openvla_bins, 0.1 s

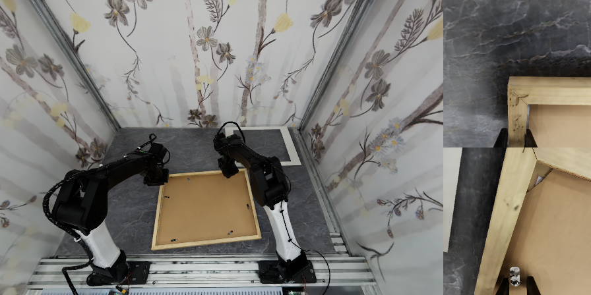R 30 139 895, 0 65 76, 40 70 -59, 12. L -292 173 859, -2 53 85, 100 -7 7, 13. Camera 803, 1 -64 -77

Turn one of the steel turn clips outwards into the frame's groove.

128 128 128 128 128 128 8 128 128 128 128 128 128 0
